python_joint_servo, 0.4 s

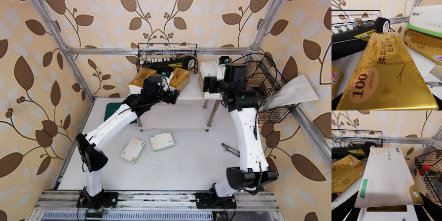R joints 4 88 116 -53 3 1, 415 -281 444, 91 4 -41, 4 -100 0, 93. L joints -44 113 122 -31 -8 -4, 438 -77 373, 77 -53 -35, -56 -83 1, 92. Camera -140 -59 887, 65 1 -76, 0 -100 -1
right.servo_j([0.070, 1.544, 2.025, -0.917, 0.046, 0.011])
right.gripper.move(0.093)
left.servo_j([-0.776, 1.971, 2.136, -0.535, -0.138, -0.073])
left.gripper.move(0.092)

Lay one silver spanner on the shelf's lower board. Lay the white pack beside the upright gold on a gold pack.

right.servo_j([0.111, 1.258, 1.804, -1.021, 0.176, 0.225])
left.servo_j([-0.819, 1.681, 1.797, -0.507, -0.189, -0.055])
left.gripper.move(0.093)
